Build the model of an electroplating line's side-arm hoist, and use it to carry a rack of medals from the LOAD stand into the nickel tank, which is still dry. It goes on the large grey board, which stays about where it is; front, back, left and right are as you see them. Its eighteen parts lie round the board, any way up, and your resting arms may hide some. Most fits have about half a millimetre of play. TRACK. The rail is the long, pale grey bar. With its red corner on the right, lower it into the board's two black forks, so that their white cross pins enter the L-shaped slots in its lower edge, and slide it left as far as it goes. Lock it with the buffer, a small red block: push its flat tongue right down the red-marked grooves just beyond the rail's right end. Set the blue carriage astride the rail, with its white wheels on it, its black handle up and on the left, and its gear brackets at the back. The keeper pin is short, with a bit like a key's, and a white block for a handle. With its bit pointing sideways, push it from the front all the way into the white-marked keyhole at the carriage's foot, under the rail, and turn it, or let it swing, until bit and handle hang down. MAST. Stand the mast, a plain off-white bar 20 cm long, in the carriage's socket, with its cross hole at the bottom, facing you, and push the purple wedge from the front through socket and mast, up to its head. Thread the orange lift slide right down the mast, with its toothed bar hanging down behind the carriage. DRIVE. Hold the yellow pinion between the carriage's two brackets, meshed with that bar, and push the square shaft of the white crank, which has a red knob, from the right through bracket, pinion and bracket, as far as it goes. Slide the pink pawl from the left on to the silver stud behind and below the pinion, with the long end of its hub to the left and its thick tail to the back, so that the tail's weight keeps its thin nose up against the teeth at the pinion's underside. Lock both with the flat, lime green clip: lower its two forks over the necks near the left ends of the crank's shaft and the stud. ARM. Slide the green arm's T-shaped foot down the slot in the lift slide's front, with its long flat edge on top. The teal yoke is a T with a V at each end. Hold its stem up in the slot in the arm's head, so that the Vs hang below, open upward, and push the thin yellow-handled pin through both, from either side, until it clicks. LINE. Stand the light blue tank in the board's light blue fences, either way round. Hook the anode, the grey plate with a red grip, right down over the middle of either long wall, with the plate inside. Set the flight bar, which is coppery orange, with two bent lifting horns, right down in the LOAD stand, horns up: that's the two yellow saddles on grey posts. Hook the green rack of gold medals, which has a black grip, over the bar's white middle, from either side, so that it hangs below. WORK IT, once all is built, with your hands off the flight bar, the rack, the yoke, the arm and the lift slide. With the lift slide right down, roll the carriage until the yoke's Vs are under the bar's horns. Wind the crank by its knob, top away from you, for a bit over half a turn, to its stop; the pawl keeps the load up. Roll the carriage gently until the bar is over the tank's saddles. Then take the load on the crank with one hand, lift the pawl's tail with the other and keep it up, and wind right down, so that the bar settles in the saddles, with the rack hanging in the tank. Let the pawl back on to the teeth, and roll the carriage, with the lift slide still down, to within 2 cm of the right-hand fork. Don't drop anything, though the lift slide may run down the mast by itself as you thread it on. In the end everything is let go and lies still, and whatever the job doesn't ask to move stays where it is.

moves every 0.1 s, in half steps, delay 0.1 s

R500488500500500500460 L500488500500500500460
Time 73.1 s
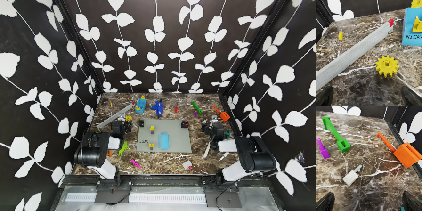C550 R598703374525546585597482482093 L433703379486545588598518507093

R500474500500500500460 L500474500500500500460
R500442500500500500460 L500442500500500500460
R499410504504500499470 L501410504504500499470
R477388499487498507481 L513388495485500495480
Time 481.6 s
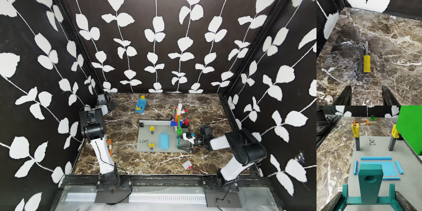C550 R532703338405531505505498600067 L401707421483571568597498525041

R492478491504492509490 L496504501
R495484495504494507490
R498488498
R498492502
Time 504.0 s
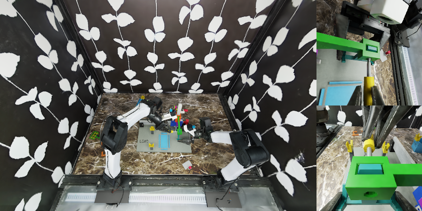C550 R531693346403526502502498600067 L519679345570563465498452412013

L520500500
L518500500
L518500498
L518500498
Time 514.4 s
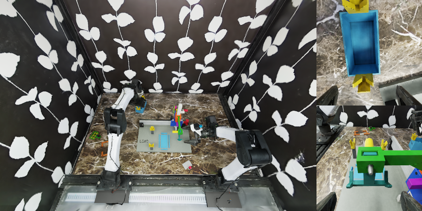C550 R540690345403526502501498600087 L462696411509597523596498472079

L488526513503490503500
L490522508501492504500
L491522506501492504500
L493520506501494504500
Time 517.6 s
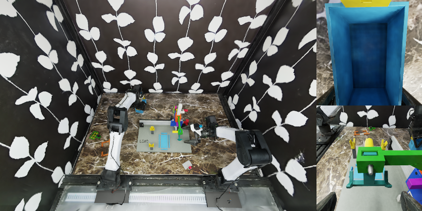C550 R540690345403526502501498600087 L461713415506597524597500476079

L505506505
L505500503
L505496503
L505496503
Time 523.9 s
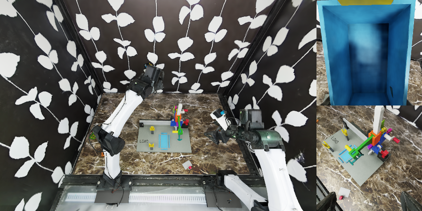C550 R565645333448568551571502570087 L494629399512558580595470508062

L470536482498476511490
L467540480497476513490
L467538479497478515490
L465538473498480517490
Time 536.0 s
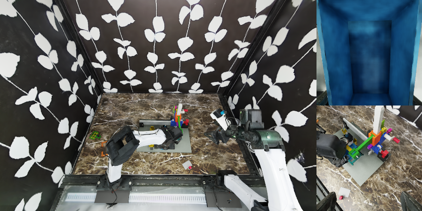C550 R565645332448569551571502570087 L510713337499597524600502498084

L508486507505498495500
L508484507505498495500
L507478505505498495500
L507472503505498495500
L506462501505498495500
L504454501505496495500
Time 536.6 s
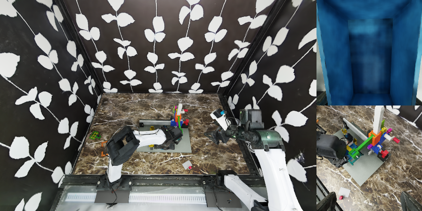C550 R565645332448569551571502570087 L509713336498597523600503497084

L508444500507496492500
L510438498507496492500
L509438496507496492500
L507438496505496493500
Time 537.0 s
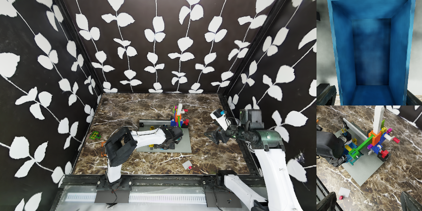C550 R565645332448569551571502570087 L509709336498597523600502497084

L504450499505496495500
L504460501505496495500
L504470501505496495500
L505474503505496495500
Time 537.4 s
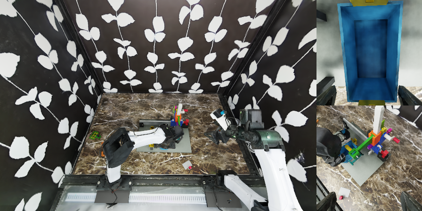C550 R565645332448569551571502570087 L509705335498597523600503497084

L507474505507496492500
L510474506507496492500
L510476506507498492500
L508482507505498495500
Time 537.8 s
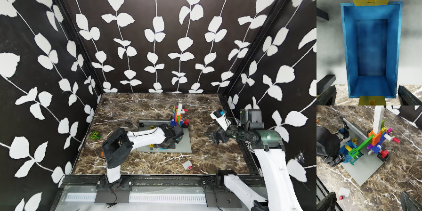C550 R565645332448569551571502570087 L510703335499597524600501498084

L501492504
hold
hold
hold
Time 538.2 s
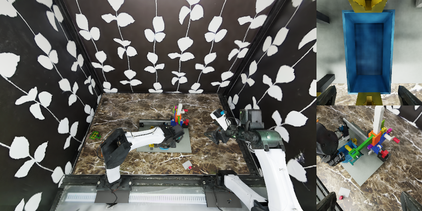C550 R565645332448569551571502570087 L510701335501597525600500499084

hold
R506492501500502500500 L500490498
R515484503500504500500 L501480496
R527470521500510500500 L501452487
R535460539500516500500 L502426481
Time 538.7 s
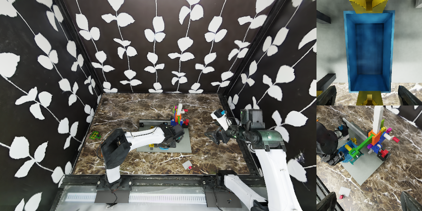C550 R566644332449569552572502569087 L510700335500597525600500499084

R543462568500522500500 L496394470500500500460
R552468587498526500500 L488376462498500502460
R555474593500530500500 L487380458495508507472
R556474596502532500500 L486394456492518512492
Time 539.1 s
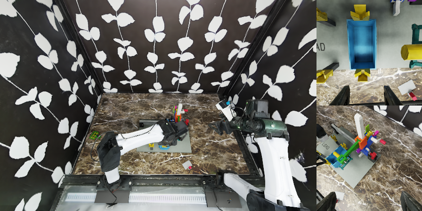C550 R573639343454569555579503561087 L514682332506596528600495497044

R551478585504530499500 L494438462487534515500
R547474576508528498500 L499476467483550518500
R540478561508524498500 L510506471481562518500
R533482550508520498500 L523518473483570516500
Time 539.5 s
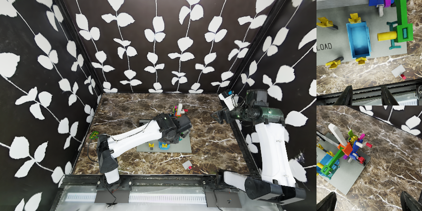C550 R579637354461570559586505551087 L515667328509596526598495483038

R526486535508514498500 L534520476484572512500
R522486524508510498500 L539516479485574507500
R516486517506508499500 L543514481488576503500
R514488515506508499500 L543514481488576503500
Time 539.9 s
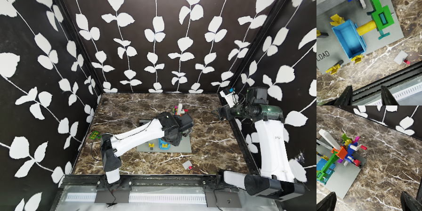C550 R581637358463570561588504548087 L518667325512597519588498453038

R512488516505506497500 L543514481490576500500
R514490515505506497500 L545514482491576498500
R511492514503506497500 L545514482493576495500
R508494509 L548512484494576493500
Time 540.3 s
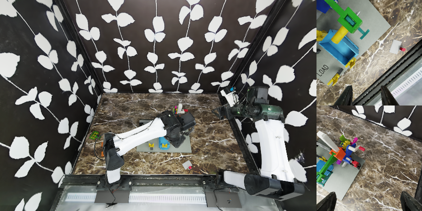C550 R582636359465569563589503546087 L523666323517598512568497426038

R505498505 L552512485496576491500
L552510487497576488500
L554512486499576486500
L554510486499576484500
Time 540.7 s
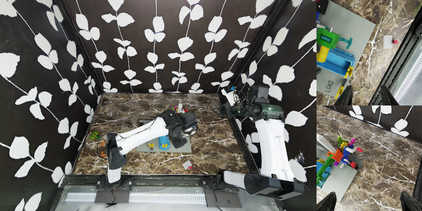C550 R583635360467569564590502545087 L527665321523597505539496408038

L555510488501574484500
L555510490502574481500
L553512491502574481500
L553512491502574479500
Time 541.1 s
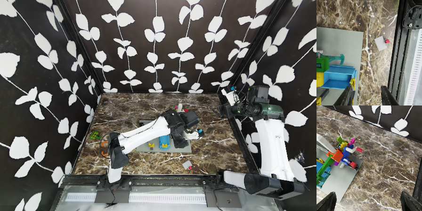C550 R583635360467569564590502544087 L532665319529596499506497400038

L556516492504574479500
L553518491503574477500
L553522489503574477500
L555524488503574477500
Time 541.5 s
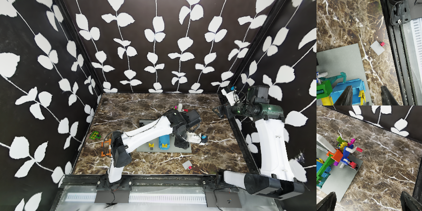C550 R583635360467569564590502544087 L537666317534594492473501404038

L555530490503574475500
L555534488503574475500
L550546487501574475500
L550556485499574476500
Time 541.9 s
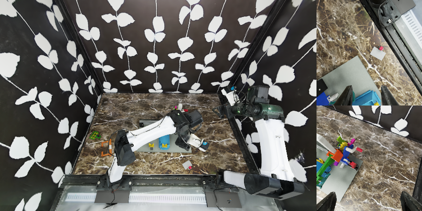C550 R583635360467569564590502544087 L542669316536592484444508418038

L545586480493572479500
L540612475488570484500
L524630470482558494500
L514636468480546500500
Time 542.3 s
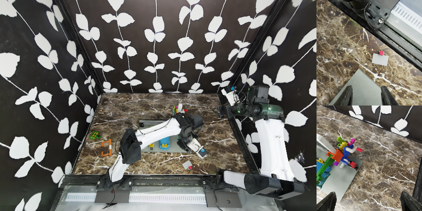C550 R583635360467569564590502544087 L546680314534590473421512440038

L501618469478530505500
L498598470478522505500
L498574474480514504500
L499562476480510504500
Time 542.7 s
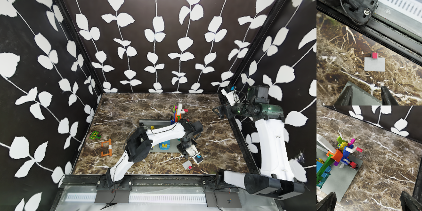C550 R583635360467569564590502544087 L545696312526590465413505450038

L499546478482508502500
L500536480484506499500
L500530480484506499500
L500528482484504499500
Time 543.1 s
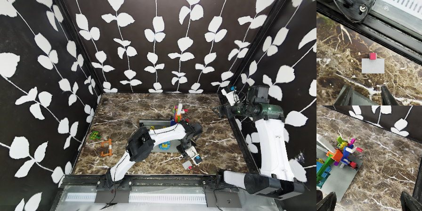C550 R583635360467569564590502544087 L545699311524590463412504452038

L500526482484504499500
L500526482484504499500
L500524482486504501500
L499516488490502500500
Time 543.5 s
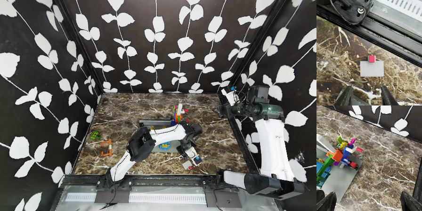C550 R583635360467569564590502544087 L545701310524588460412502453038

L501504494
L502496498
L502496500
hold
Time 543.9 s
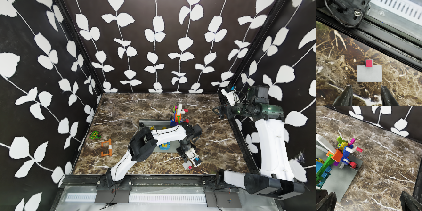C550 R583635360467569564590502544087 L545703308523587456411500454038

hold
hold
L502508498
L504520491
L507536484
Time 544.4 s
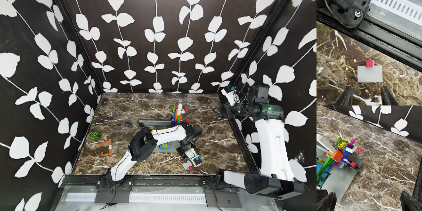C550 R583635360467569564590502544087 L545703308524587456411501454038

L510542481
L513536483
L515534484
L512532489
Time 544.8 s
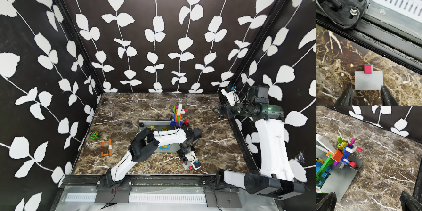C550 R583635360467569564590502544087 L546708306524586456411501455038

L508532490500494502500
L506528490501494504500
L506524490
L509522492
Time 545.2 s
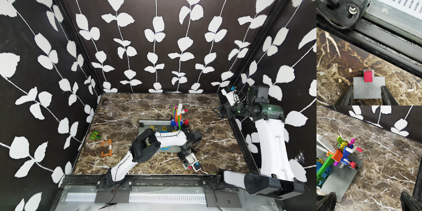C550 R583635360467569564590502544087 L547711304524586456411502454038

L504524491
L502528491
L501522494
L502518498
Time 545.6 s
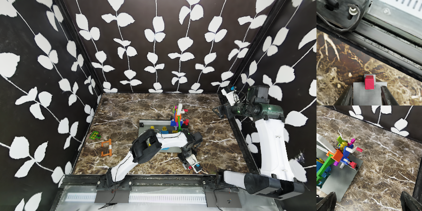C550 R583636360467569564590502544087 L548713303525586456411502453038

L500512500
L500510500
L498510500
L498510500
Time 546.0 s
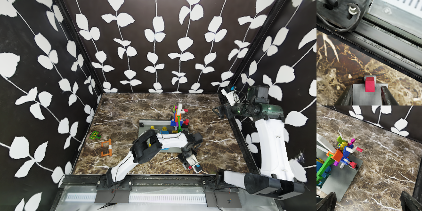C550 R583636360467569564590502544087 L548714303525586456412502453038

L498510500
L498508500
L498504500
hold
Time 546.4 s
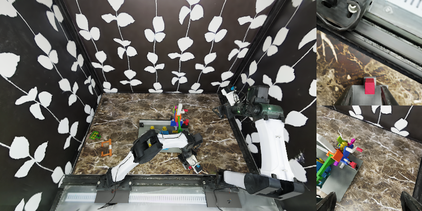C550 R583636360467569564590502544087 L548715303524587456412501452038

hold
L498500500500502500461
L498500500500502500461
L500500500500502500485
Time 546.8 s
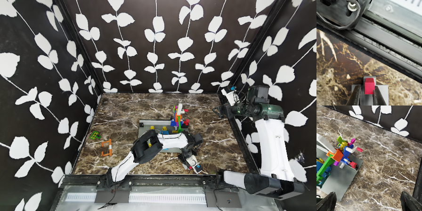C550 R583636360467569564590502544087 L548715303524587457412500452013

L500500500500500500489
L500498500500500500489
L500500500500500500489
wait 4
L500486500
L500472500
L507444505503500493490
L516416509504498489490
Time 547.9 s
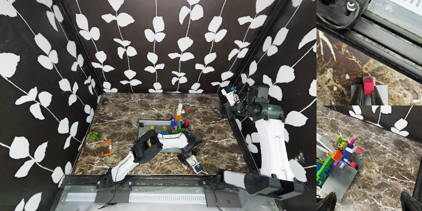C550 R583636360467569564590502544087 L548715303523587457412499452011

L530376524509494474490
L538340535510490463490
L533312550511480455490
L526302564507472449490
